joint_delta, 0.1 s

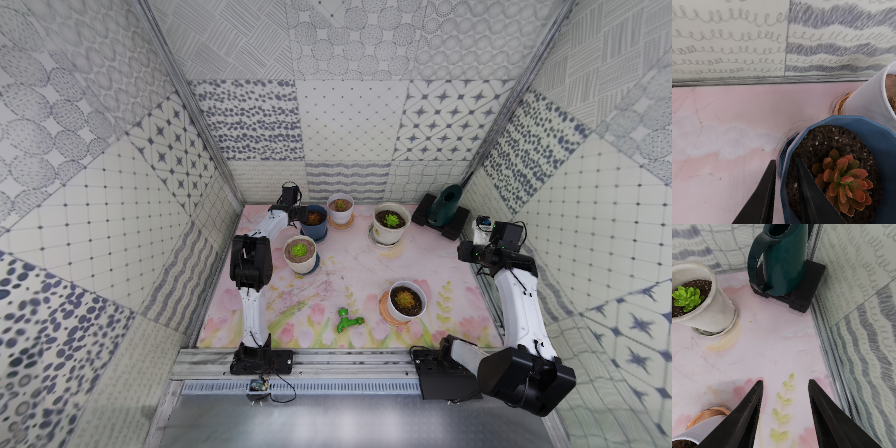R joints -22 65 63 -47 -7 -8, 306 -397 233, 64 -12 -76, -18 -98 1, 45. L joints -9 124 101 -25 -2 -5, 573 225 120, 65 -8 -76, -7 -100 5, 23. Camera -98 55 887, 62 0 -78, 0 -100 0

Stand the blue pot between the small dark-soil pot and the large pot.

R500500500500500500501 L503501499498502502494
